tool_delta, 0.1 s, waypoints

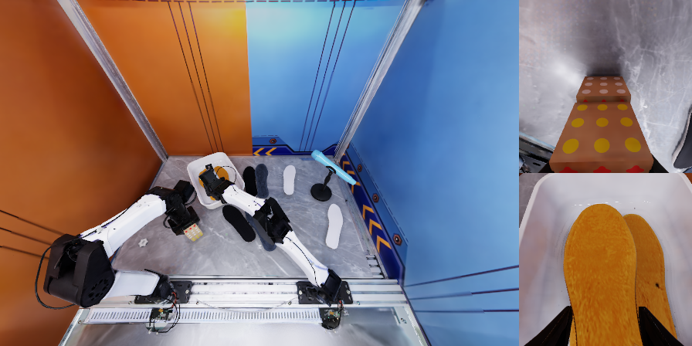R -243 708 526, -33 66 68, 90 0 44, 59. L -305 696 285, 2 100 -2, 76 0 65, 55. Camera 788, 0 76 65, 100 1 0

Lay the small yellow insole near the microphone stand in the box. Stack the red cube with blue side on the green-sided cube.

R508482512503510503490 L506500506499503501489
